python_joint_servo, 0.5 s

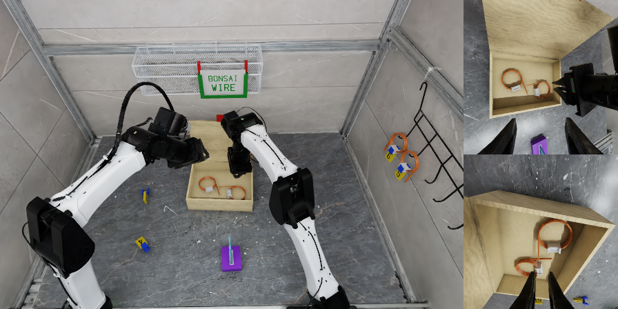R joints 26 141 142 -86 -4 107, 436 -77 125, 3 10 -99, -99 -15 -5, 17. L joints -29 104 102 -51 9 -35, 406 45 250, 44 -44 -78, -6 -89 46, 55. Camera -129 -58 885, 65 0 -76, -1 -100 -1
right.servo_j([0.462, 2.457, 2.473, -1.508, -0.075, 1.875])
right.gripper.move(0.017)
left.servo_j([-0.507, 1.814, 1.778, -0.882, 0.163, -0.603])
left.gripper.move(0.055)

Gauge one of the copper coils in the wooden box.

right.servo_j([0.457, 2.432, 2.336, -1.374, -0.075, 1.893])
right.gripper.move(0.016)
left.servo_j([-0.336, 1.770, 1.549, -1.049, 0.629, -0.524])
left.gripper.move(0.056)
